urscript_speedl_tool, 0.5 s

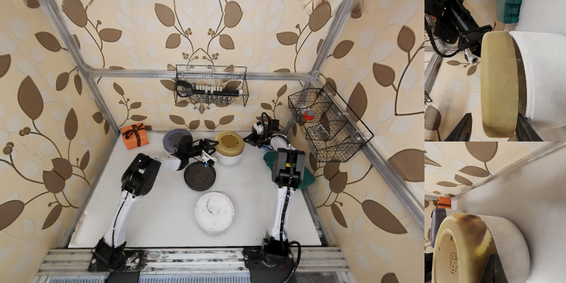R 208 761 694, -69 55 47, 65 76 6, 0. L 35 739 623, 90 14 41, -13 99 -5, 48. Camera 863, 2 75 66, 100 -2 0

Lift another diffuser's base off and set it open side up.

speedl(in_tool([-0.001, -0.001, 0.000, 0.02, -0.01, -0.01]), a=5) # right
rq_move(255) # right
speedl(in_tool([0.001, -0.017, 0.013, 0.01, 0.01, 0.01]), a=5) # left
rq_move(124) # left
